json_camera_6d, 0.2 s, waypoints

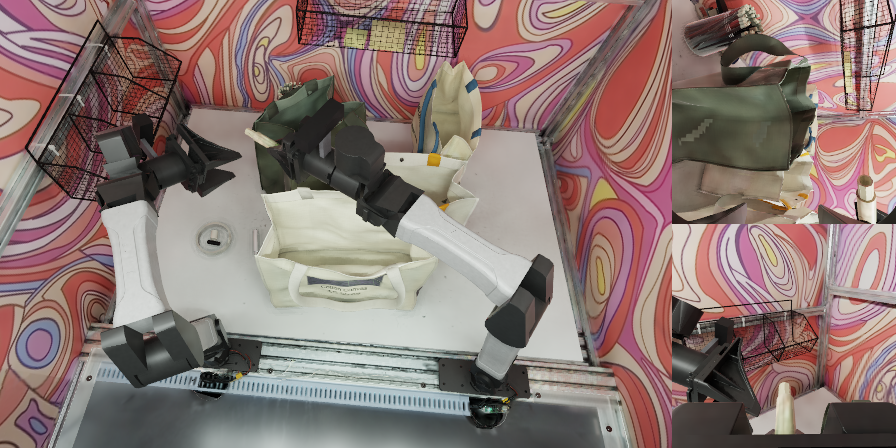R -111 -136 732, -82 -50 29, 58 -72 39, 15. L -204 -112 784, 67 -43 60, 39 -49 -78, 62. Camera 961, 1 -48 -88
{"right": {"position": [-0.111, -0.136, 0.732], "rotation": [-0.010, -0.487, -0.873, 0.576, -0.717, 0.393], "gripper": 0.015}, "left": {"position": [-0.204, -0.112, 0.784], "rotation": [-0.635, -0.755, 0.161, 0.387, -0.492, -0.780], "gripper": 0.062}}

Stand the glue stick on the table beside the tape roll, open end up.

{"right": {"position": [-0.111, -0.136, 0.732], "rotation": [-0.010, -0.487, -0.873, 0.577, -0.716, 0.392], "gripper": 0.000}, "left": {"position": [-0.182, -0.120, 0.733], "rotation": [-0.661, -0.685, 0.307, 0.122, -0.502, -0.856], "gripper": 0.062}}
